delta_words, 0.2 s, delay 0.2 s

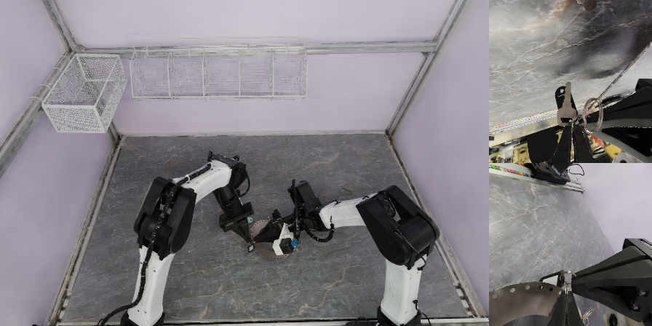R 40 802 372, -90 33 -28, -43 -74 52, 2. L 8 794 372, 41 76 -51, 91 -31 28, 1. Camera 871, 0 77 64, 100 0 0

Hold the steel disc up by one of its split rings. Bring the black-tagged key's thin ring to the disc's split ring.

R right 0 tipnear 6 cw 2 tipright 2 close 2 L right 1 away 4 tipaway 1 close 1
